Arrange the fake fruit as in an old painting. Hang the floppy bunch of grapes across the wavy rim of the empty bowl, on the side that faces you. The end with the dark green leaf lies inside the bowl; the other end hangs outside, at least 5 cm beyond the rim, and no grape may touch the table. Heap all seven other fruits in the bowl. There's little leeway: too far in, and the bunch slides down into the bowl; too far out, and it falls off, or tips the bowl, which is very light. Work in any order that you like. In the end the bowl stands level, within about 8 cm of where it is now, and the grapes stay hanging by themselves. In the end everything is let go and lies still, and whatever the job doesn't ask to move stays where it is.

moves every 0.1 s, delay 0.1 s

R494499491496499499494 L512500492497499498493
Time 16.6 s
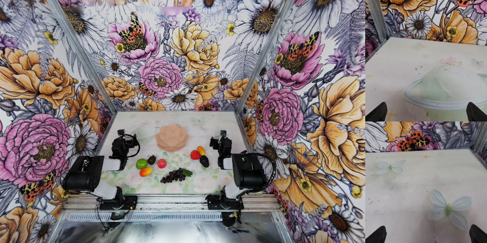C550 R567701382508534594600501491094 L408696380490526596599495512095

R487498482492499499494 L523501484494499497493
R485496478488498498500 L529500479490498495500
R485498477485498497500 L525500478487495493500
R489506477480499496500 L518506478483492493500
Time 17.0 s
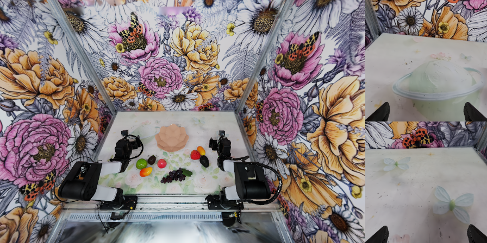C550 R563698377506540591600499494089 L418695375494532595599492509088

R490507478477498495500 L517508479481491493500
R489504477476497495500 L518506480481491493500
R488503474475497495500 L518505478480490492500
R486504470474496495500 L519506476479489492500
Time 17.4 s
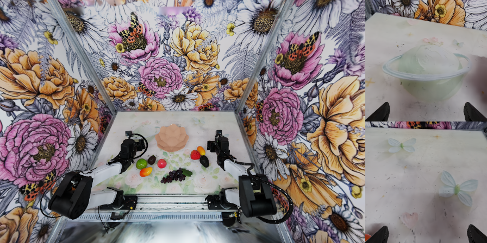C550 R558698372504557582600495499089 L427696370493548587598487515088

R486505466472495495500 L520505473478489493500
R485503463470495496500 L521505470477488493500
R484501460469494496500 L521505468476487493500
R482501456466493496500 L522507466474485494500
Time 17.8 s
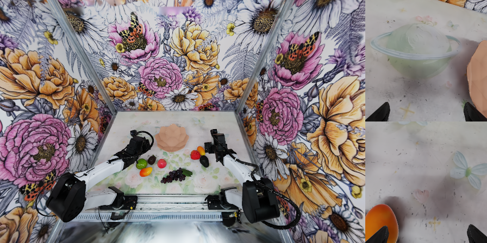C550 R550697363500578563599492510089 L440694363495567574595481524088

R481504452463492497500 L523511463472484495500
R479507447460491498500 L526511459470483496500
R478505443459490499500 L528510455468482496500
R480503446466493500500 L534508450465480496500
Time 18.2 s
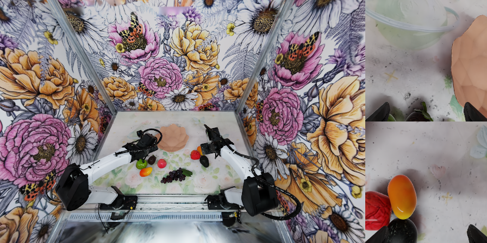C550 R543697353497594535597494523089 L454694355493584553590482539088

R484501451474496500500 L537508445462479496500
R492501463483499500500 L533507445464480498500
R497500475489501500500 L527507446467481500500
R500498486493502500500 L515505453475486503500
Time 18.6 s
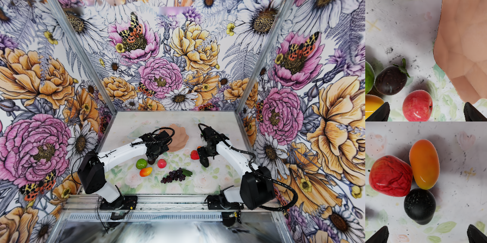C550 R540698344497598521596497527089 L469695346494595529583489554088

R499497490495502501500 L509503460482490504500
R499497492496501501500 L498501470488493505500
R498497493496501501500 L493500480492495505500
R499497494497501501500 L490499487494496505500
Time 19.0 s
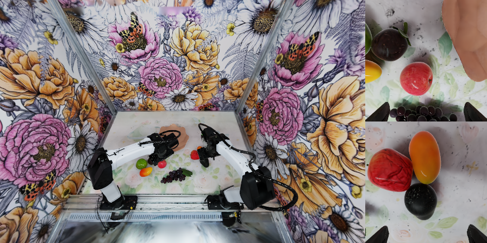C550 R540698343497598519597498526089 L473695339493598518579494561088

R499498496 L490499490495497505500
R500500497 L490499491495498505500
L491499491495499505500
L491500492496499505500
